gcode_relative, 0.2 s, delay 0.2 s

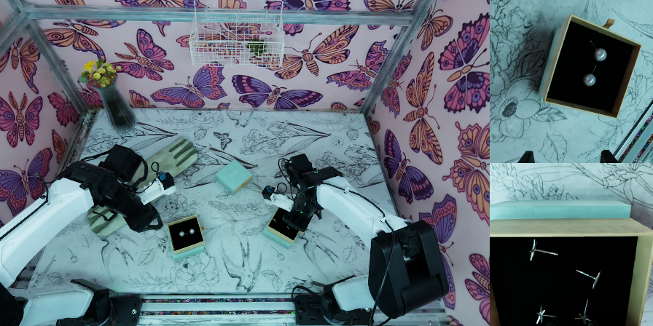R 226 -216 79, 3 8 -100, 85 -52 -1, 22. L 203 170 141, 0 -37 -93, -76 -61 24, 44. Camera -93 -48 851, 56 -3 -83, -1 -100 3

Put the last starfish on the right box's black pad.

T1 G91 G1 X-5.9 Y0.4 Z5.5 A0.9 B-1.3 C-7.0 S29.5
T2 G91 G1 X0.0 Y0.0 Z0.0 A0.0 B0.0 C0.0 S44.8
